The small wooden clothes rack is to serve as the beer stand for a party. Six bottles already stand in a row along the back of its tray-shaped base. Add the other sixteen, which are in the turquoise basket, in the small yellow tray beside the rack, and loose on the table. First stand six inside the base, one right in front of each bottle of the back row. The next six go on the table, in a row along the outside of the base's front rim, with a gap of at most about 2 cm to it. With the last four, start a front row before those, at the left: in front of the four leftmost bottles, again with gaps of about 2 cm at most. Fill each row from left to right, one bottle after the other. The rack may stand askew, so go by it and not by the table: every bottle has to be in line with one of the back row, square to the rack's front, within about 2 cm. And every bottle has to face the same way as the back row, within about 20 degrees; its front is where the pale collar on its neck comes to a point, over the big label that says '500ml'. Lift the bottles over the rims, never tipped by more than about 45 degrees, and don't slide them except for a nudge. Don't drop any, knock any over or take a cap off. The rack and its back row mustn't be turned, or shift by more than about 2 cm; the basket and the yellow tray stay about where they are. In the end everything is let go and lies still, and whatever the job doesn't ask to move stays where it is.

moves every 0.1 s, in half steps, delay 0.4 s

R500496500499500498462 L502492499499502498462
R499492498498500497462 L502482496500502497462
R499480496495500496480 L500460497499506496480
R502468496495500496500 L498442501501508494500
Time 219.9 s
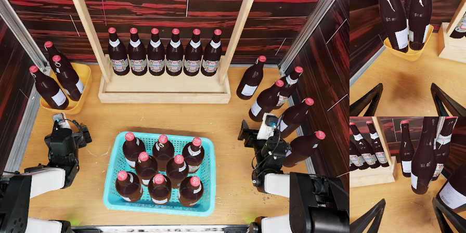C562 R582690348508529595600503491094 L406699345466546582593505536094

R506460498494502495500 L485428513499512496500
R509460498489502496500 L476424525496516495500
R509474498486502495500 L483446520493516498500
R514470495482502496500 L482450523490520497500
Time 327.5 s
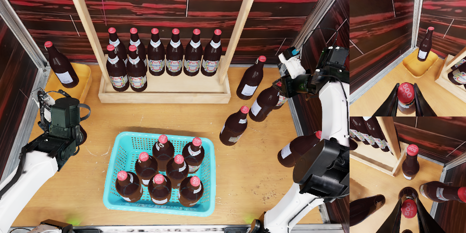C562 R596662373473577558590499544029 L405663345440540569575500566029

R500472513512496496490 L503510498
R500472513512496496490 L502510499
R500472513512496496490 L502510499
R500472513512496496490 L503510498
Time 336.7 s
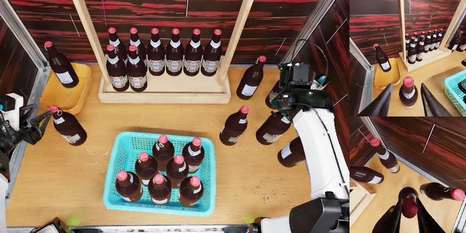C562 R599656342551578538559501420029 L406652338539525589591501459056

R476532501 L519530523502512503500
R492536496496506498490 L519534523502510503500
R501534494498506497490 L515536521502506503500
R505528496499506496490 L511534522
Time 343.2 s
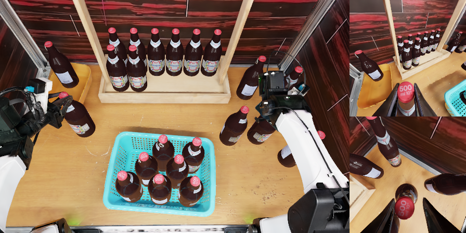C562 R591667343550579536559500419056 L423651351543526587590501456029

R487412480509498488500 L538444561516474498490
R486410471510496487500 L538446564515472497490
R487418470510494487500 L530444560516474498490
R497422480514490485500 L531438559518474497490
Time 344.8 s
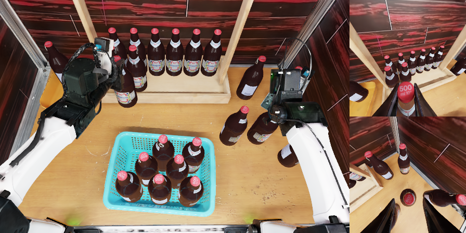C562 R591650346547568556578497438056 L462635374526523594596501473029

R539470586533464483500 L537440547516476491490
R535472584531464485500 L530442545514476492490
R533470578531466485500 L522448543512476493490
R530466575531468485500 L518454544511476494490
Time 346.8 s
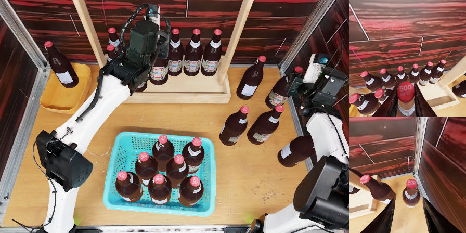C562 R614658377517545588598503480056 L489630398516527595599501484029

R511448519518496487500 L490474510510488497490
R510448517518496487500 L488474507512488496490
R509450516516498488500 L488474507512488496490
R511450514516498488500 L489472508512488496490
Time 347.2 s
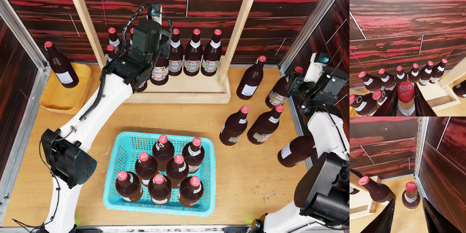C562 R614658379515543589598503482056 L490631400515529594599501484029

R511452514516498488500 L489472508512488496490
R510456513514498489500 L489472508512488496490
R506472508510498493500 L490474507512490496490
R502488503 L493478508510492497490
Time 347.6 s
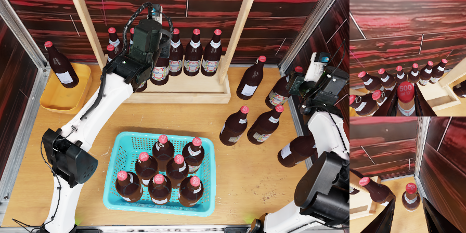C562 R615658379514542589599502483056 L490631400515529594599501484029

L496482505508496497490
L500486503506498498490
R500504500 L502490503
R500504500 L504490502
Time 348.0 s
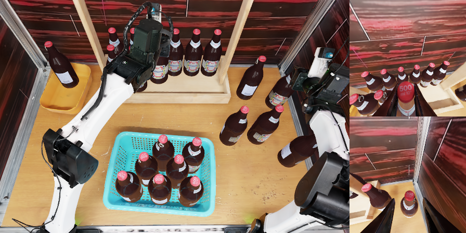C562 R616652381515536592599499484056 L489630400512528595599501487029

R500504500 L504492502
L504490502
L504490502
L504490502
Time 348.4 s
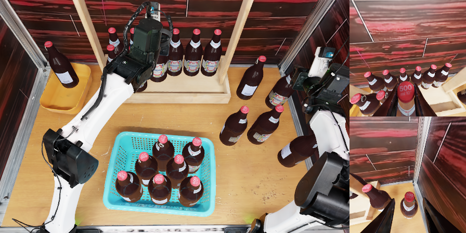C562 R616651381515535593599498485056 L488629401509526596599502490029

R501506502498498501500 L503502508
R504510502498494501500 L504512512
R505516506498492501500 L504532522
R503518508498490501500 L503554530
R498516511500490500500 L503576535
R496514515502490499500 L505588536
R497510517503492498500 L498586534
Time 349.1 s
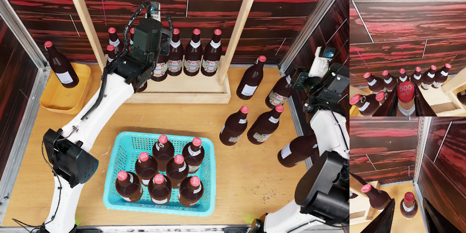C562 R617652382514535593599499486056 L489628401510525596599501490029

R499510518503494498500 L490574530
R500510517503494498500 L482558523
R500510517503496498500 L481546519506502498490
R500508517505496496500 L481538514508502497490
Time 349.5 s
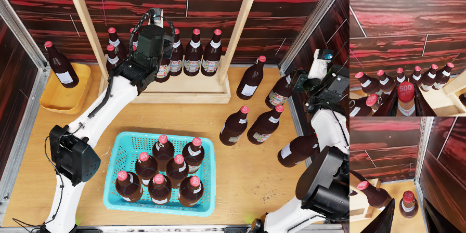C562 R617656383510537592599500490056 L491637404510524596599501489029

R500508517 L483532510508502497490
R497508517 L485524506506502498490
R497506517 L486516505508502497490
R497504517 L491510504508502497490
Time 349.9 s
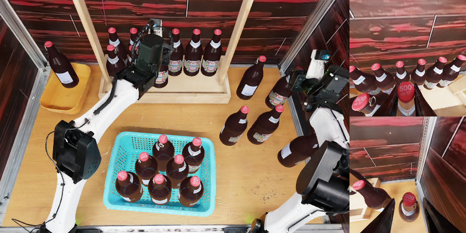C562 R617659385508537592600500492056 L489647407510527596599501490029

R499502516 L491510504508504497490
R498502514 L491510502506502498490
R498502511 L491512502
R499500508503500498493 L490512500
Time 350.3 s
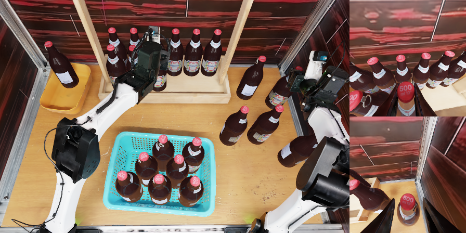C562 R618662387508537593600500492056 L488655408510527596599501490029

R498498507503500498493 L490512500
R496496505503500498482 L491508502
R496494505503500498485 L490504500
R496496505502500499492 L490504500
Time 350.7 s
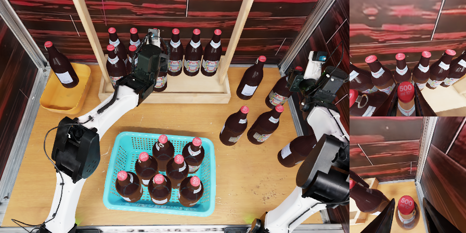C562 R619663388508537593600500492055 L488657408510525596599500489029

R498496504 L490506500
R499496506 L488506501
R498498504 L488506501
R498498504502500499485 L490504500
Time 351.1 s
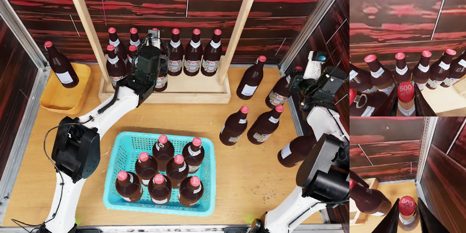C562 R619663389507536593600499492036 L488658409510524596599500489029

R498500501500500500485 L492506499
R500502500500500500492 L493506498
R502502499500500500493 L495506496
R502502499500500500493 L496506495
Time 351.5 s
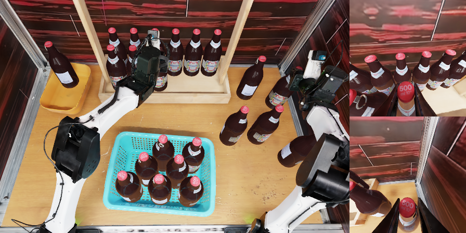C562 R618663389507535593600499493032 L487658409511523597599500489029

R502502499500500500493 L496506495
R501480502508500497472 L496506495
R504464505511500494490 L496506495
R503450508515500494490 L498506497
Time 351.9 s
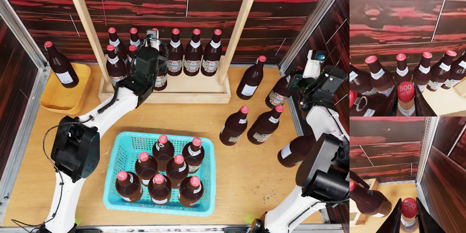C562 R618663390507535593600499493029 L487658409511521597599499489029

R503440508518500491490 L498506497
R504434509521500492490 L498506497
R504434509521500492490 L499506498
R504434509520500490490 L499506498
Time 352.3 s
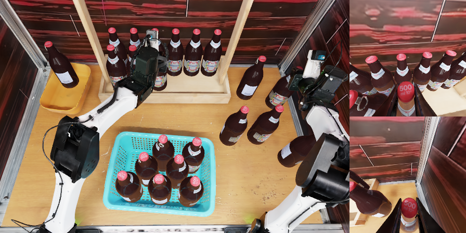C562 R618663390507535593600499493029 L487658409511522597599499489029

R504434509520500490490 L500504500
R504436509521500492490 L500504500
R504434509521500492490 L500504500
R504434509520500490490 L500504500
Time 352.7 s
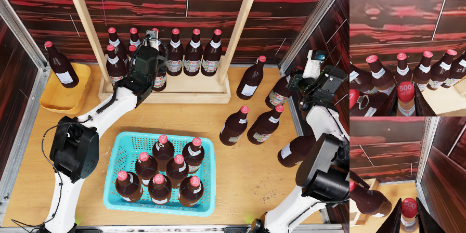C562 R618663390507535593600499493029 L487658409511523597599500489029

R504436509520500490490 L500504500
R504436509520500490490
R503438508518500491490 L500504500
R503438508518500491490
R503440508518498491490
R502440509520498493490
R499438506514506495490
R497436502509514498490
R492442496504514499490
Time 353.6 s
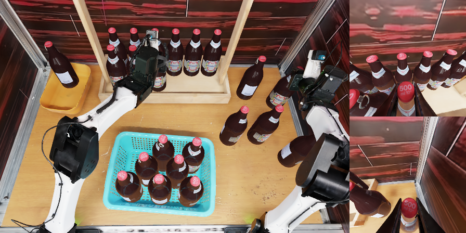C562 R619662389508535593600498492029 L487658409511523597599500489029

R484454489500512503490
R480464480496508505490
R478466474495508506490
R484458475501506504490
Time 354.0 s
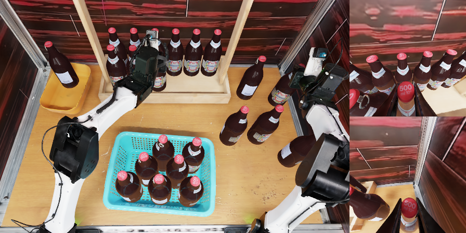C562 R619660390511534594599497489029 L487658409511523597599500489029

R488450477504506502490
R493446480508504501490
R493450480507502500490
R491454482506502501490
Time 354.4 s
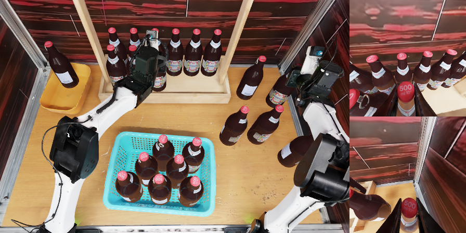C562 R617661391515537592599497485029 L486658409511523597599500489029

R491454482506502501490
R493458483506502501490
R494470489
R496490495
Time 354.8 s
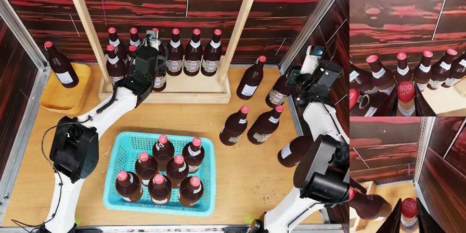C562 R617660390516538591599498484029 L486658409511523597599500489029

R497512500
R500524503
R500524503
R501522502
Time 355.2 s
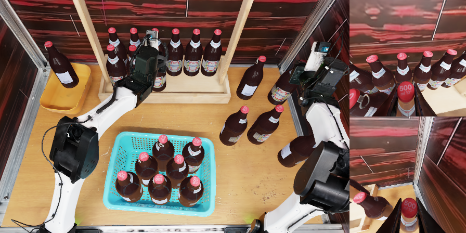C562 R616652388517534593598498483029 L486658409511523597599500489029

R501522502
R501522502
R501522502
R502518503
R502516503
R502512503
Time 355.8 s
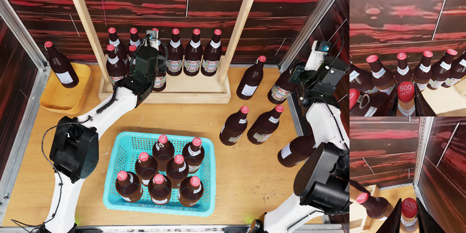C562 R616651388517534593599498483029 L486658409511523597599500489029

R502512503
R502508503
R501504502
hold
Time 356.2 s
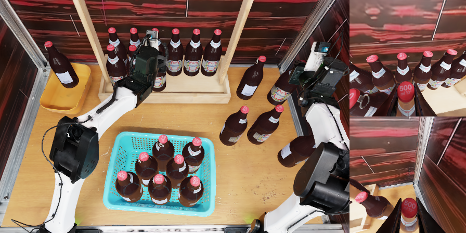C562 R616653388517535592598498483029 L486658409511523597599500489029

R500496500
R500496500
R491488494 L500502500500502500528
R482482489 L500502500500502500528
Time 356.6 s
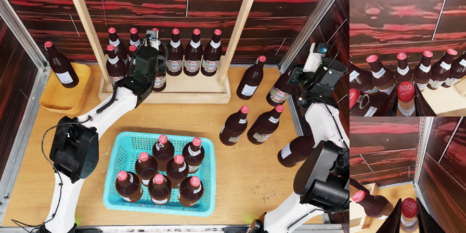C562 R616654388517536592598499483029 L486658409511523597599500489029

R462472479 L500502500500502500524
R442460468500498500490 L502520499494502502500
R424444457503494500490 L501536494489502506500
R413424450507490500490 L502536489488502507500
R423416450510490500490 L502530486488502507500
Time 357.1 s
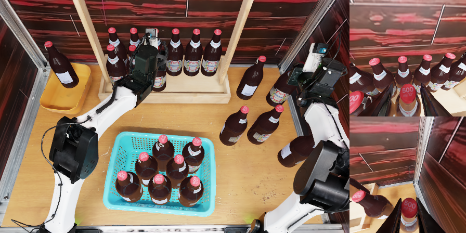C562 R616655388517536592598499483029 L486655409510521597599499490055

R424420454510490500490 L501514477488502507500
R425432459507490500490 L499500468488502507500
R423450460504490499490 L500494463488502507500
R416460470500488500490 L499492458488500507500
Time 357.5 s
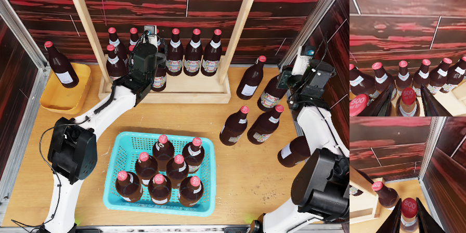C562 R604655384512540591599499487029 L486651409510517598599498490055

R413464480498488501490 L502498456486498508500
R423462487501490502490 L505510456483498510500
R423456497503490500490 L499520461482496509500
R425444506507492500490 L485528466482492509500
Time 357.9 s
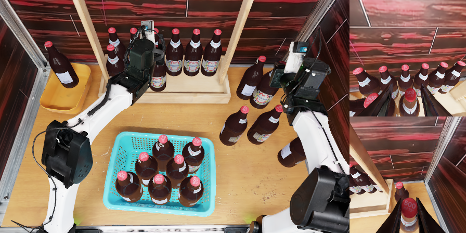C562 R591646380506536593600498494029 L484643406510516598600497491055

R438434511510494500490 L480534473482490509500
R437430522513494500490 L458542476482486509500
R434438532511494502490 L437548479482484506500
R447458532508496501490 L440554482482486506500
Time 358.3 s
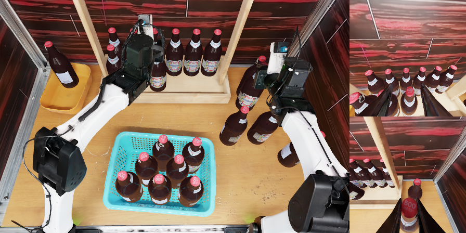C562 R578648380498540592600499503029 L484634401508515599600498492055

R447474532504494502490 L428554491484484505500
R449482528501494502490 L420554497485484503500
R451478528 L420560497484486505500
R445470530506496501490 L419560498486486505500
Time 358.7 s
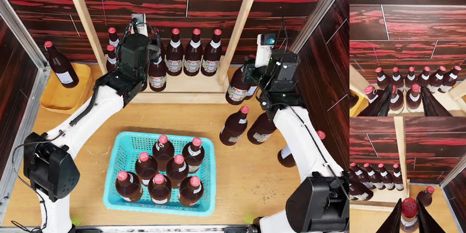C562 R565641383492536593600498510029 L477631396501517599600498499055

R443462530507494502490 L419556498488486504500
R449460528508494501490 L430552497490488503500
R450462530507496502490 L427550499491488502500
R449464528506496501490 L426550500491488502500
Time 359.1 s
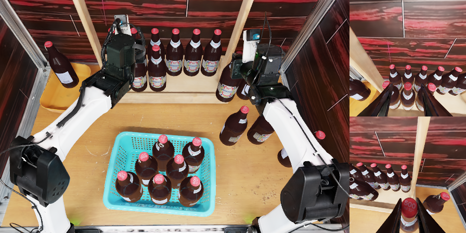C562 R556643387487538592599498515029 L464633396492519598600499508055

R457468526506498501490 L436548500491492502500
R453470524506496501490 L434550502491492502500
R451470524506496501490 L432552503490492500500
R464470522 L450550502490496500500
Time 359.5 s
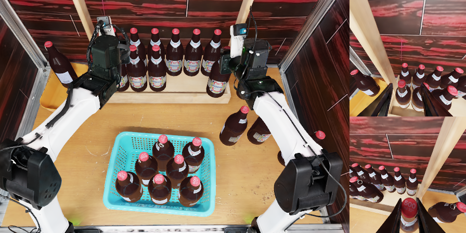C562 R546641391482537591598499520029 L450635396484520597599500517055

R459468523507496502490 L445552503490494500500
R455468523507496502490 L440554502490494500500
R467466519507498502490 L456550500490498500500
R463466520507498502490 L450550502490496500500
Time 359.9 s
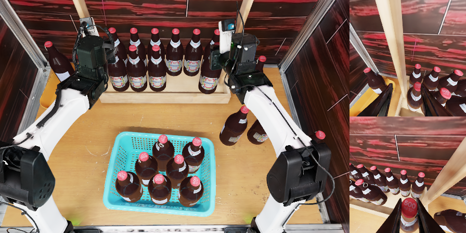C562 R538642395479537590597498524029 L437637396476520595597500525055

R459468518507496502490 L448550504490496500500
R455470523507496502490 L440554507490494500500
R452472523507496502490 L433558510488492501500
R454476519505496504490 L436562515488492501500
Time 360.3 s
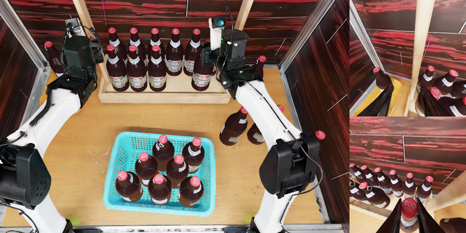C562 R531642399475537590596498527029 L426639397470521593595499531055

R457478516504496502490 L444568519487494500500
R463478515504496502490 L452574526486494501500
R468478514504496502490 L454580532484494499500
R471476511507496502490 L459580535483496500500
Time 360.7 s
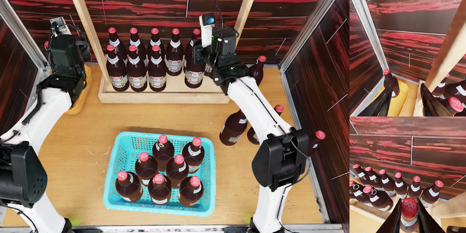C562 R523643402472536589595498531029 L414639397464519591593498537055

R473474510507496502490 L461574534484496499500
R476474508507496502490 L464570532484496499500
R476470508507498502490 L465572531484496499500
R479466505507498502490 L470576530484498499500
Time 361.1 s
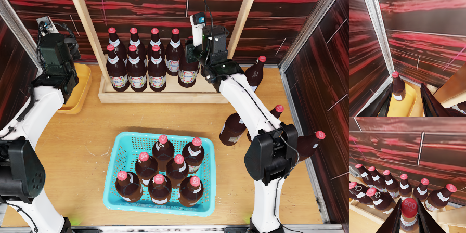C562 R517645405469537588594499534029 L404640399458519589590498544055

R484464505507498502490 L473580527483498497500
R488462501507498502490 L485580523483500497500
R493462500507500502490 L488574521483500497500
R497464500507500502490 L493574520483502497500
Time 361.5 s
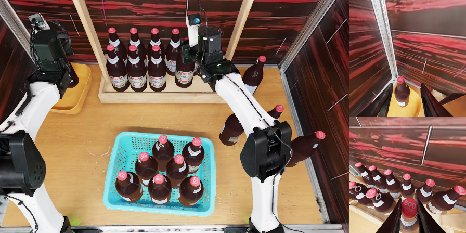C562 R514647407468538587594499535029 L397640402453518587588498548055

R497464500507500502490 L491572522483502497500
R497464500507500502490 L488576521482500499500
R497464500507500502490 L488580521482500499500
R497466500507500502490 L493580518480502497500
